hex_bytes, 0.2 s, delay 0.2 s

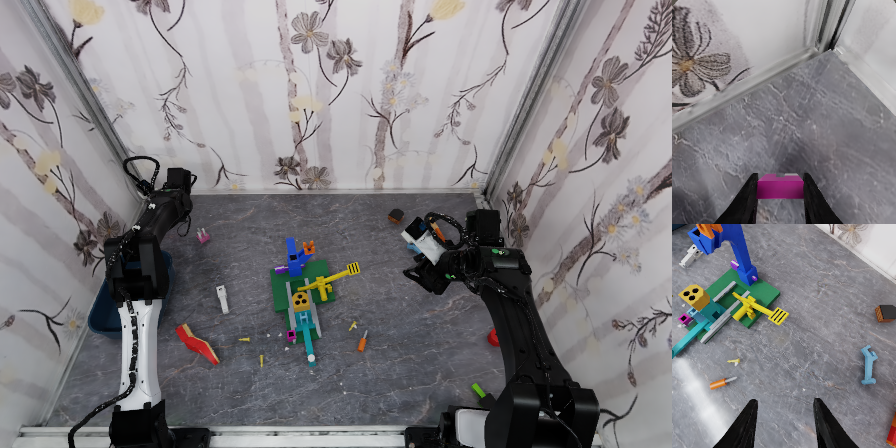R 169 685 443, -54 71 45, 64 0 77, 38. L -529 852 727, -61 71 36, 52 2 85, 29. Camera 903, 0 77 64, 100 0 0

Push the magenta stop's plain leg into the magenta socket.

80080080080080080091D7F57D05DD7E57E084FFFF
